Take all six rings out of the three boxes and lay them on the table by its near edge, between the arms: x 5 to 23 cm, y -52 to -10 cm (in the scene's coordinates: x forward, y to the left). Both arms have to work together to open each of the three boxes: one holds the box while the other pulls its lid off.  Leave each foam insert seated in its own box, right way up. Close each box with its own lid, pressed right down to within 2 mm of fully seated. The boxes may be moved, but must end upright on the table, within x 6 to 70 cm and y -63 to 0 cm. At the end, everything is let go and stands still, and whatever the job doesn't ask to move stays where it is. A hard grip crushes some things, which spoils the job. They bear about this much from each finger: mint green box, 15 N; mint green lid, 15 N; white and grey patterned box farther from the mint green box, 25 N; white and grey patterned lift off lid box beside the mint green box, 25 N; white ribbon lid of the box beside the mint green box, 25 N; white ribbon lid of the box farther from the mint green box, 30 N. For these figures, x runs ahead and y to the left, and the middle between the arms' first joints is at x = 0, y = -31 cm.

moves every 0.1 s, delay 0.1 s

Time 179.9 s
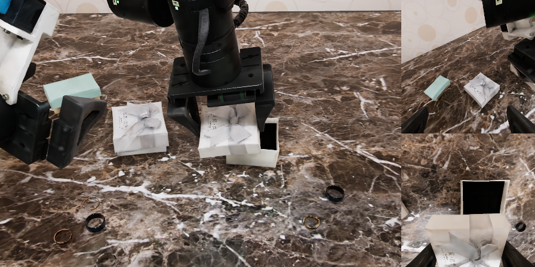C540 R510584350522597514597479490074 L463562345540532586586520453094

R516500518508503501500
R515497519507503502500
R509494514507501502500
R504492508506500501500
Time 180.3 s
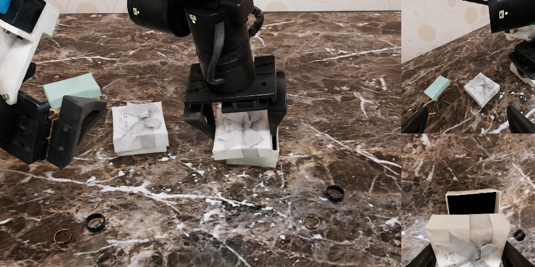C540 R514586354522596515597480485074 L463562345540532586586520453094

R502490505505499501500
R502490504505499500500
R503490503504499500500
R503490503504500500500
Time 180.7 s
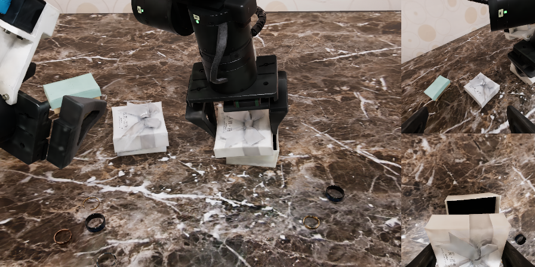C540 R514586355522596516597481485074 L463562345540532586586520453094

R503491502504500500500
R502495501
R502499500
hold
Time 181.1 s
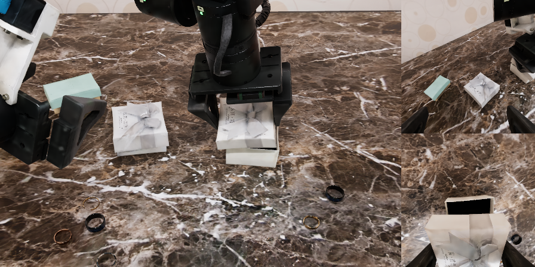C540 R515584356521596520597482485074 L463562345540532586586520453094

hold
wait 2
R501507500
R503514500
R504513502
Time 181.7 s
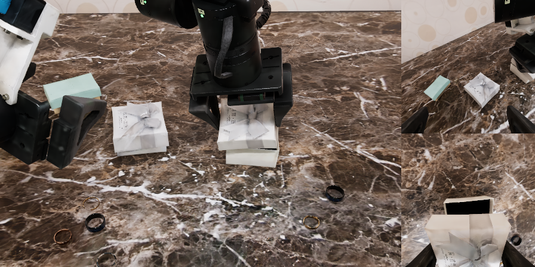C540 R516585355522595520597481485074 L463562345540532586586520453094

R504508506
R503502509
R506502511
R508504509495499503500
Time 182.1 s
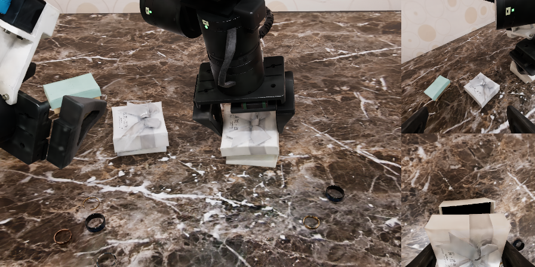C540 R517587357521596520597482484074 L463562345540532586586520453094

R508506508491499506500
R507508505488499509500
R505509503487499511500
R502509500487498512500
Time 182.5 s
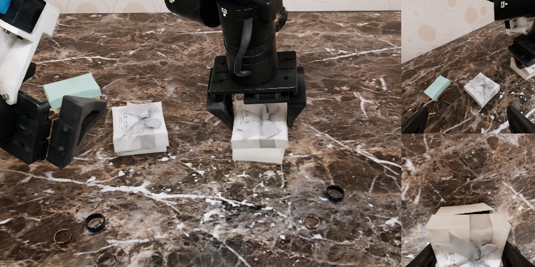C540 R521589361517598513598485484074 L463562345540532586586520453094

R500509499487497513500
R498508499488497513500
R498508499489497514500
R496510498492497511500
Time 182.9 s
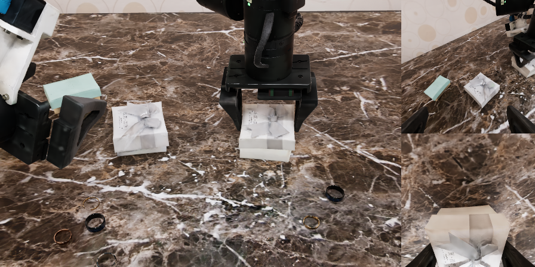C540 R523591362507600503599493485074 L463562345540532586586520453094

R495513498494497508500
R494510497496498505500
R494507498497498504500
R495507497497499503500
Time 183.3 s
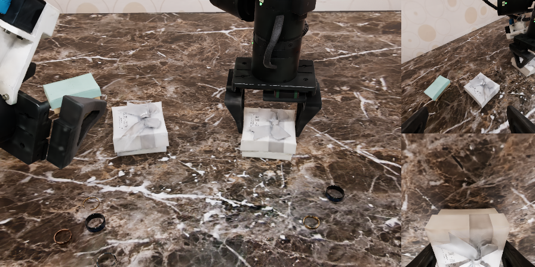C540 R524592362503600501599497486074 L463562345540532586586520453094

R496506497497499503500
R496506497497499503500
R496506497497499503500
R496506497497499502500
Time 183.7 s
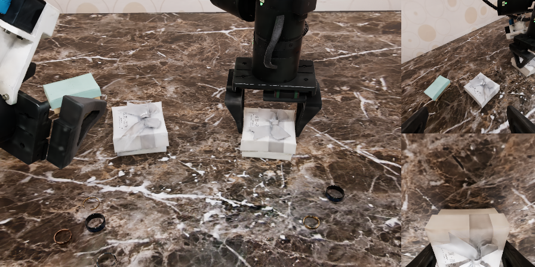C540 R524592362502600501599498486074 L463562345540532586586520453094

R497505497
R498505498
R498505498
R498505498
R498503498498500500521
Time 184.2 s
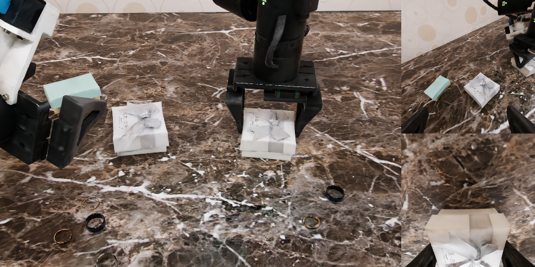C540 R523592362501600500599499486074 L463562345540532586586520453094

R499501498499500500521
R500487499499500499512
R502469500
R504449501
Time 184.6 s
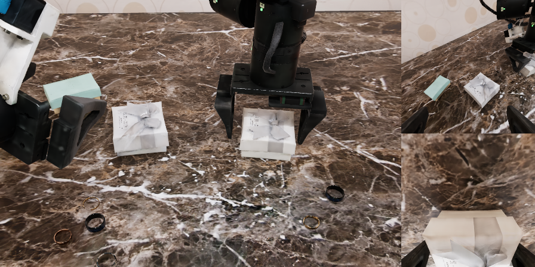C540 R522594361500600497599500486095 L463562345540532586586520453094

R505434501
R513437495
R520444489
R528463483
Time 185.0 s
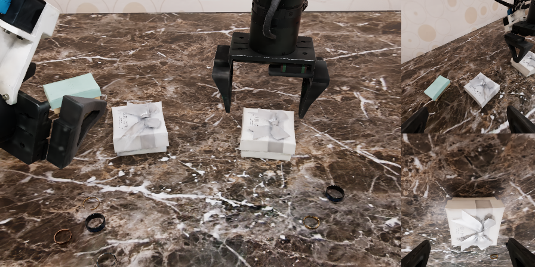C540 R522582362499600497599501487095 L463562345540532586586520453094

R530477482
R526486487
R517487494
R508485501504500500500
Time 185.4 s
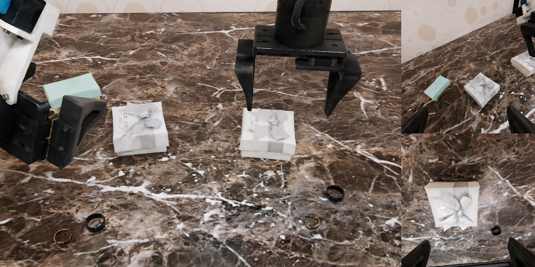C540 R528579356500600495599499487095 L463562345540532586586520453094

R506485501504500500500
R506485501504500500500
R506486501504501500500
R506490501
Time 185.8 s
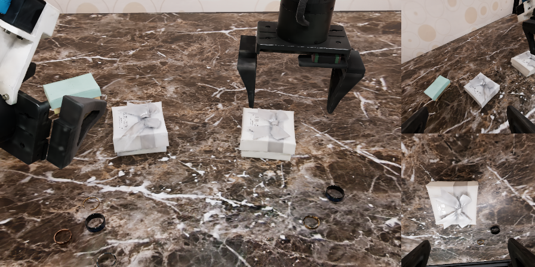C540 R528577356499600497599501487095 L463562345540532586586520453094

R505496501
R504500500
hold
hold
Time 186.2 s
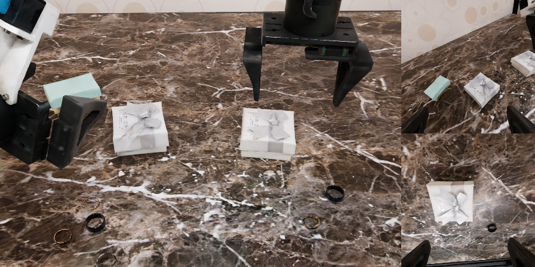C540 R530575356500600499599500487095 L463562345540532586586520453094

hold
hold
hold
hold
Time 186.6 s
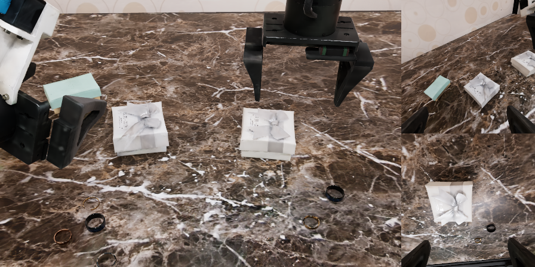C540 R530575356500600499599500487095 L463562345540532586586520453094

hold
hold
hold
hold
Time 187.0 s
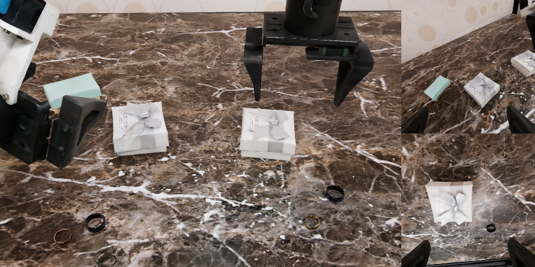C540 R530575356500600499599500487095 L463562345540532586586520453094

hold
hold
hold
hold
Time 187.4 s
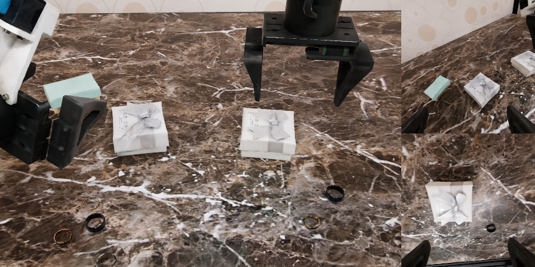C540 R530575356500600499599500487095 L463562345540532586586520453094

hold
hold
hold
hold
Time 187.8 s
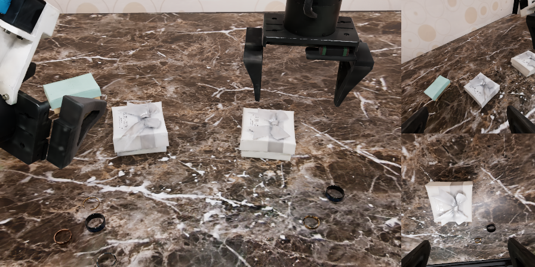C540 R530575356500600499599500487095 L463562345540532586586520453094

done
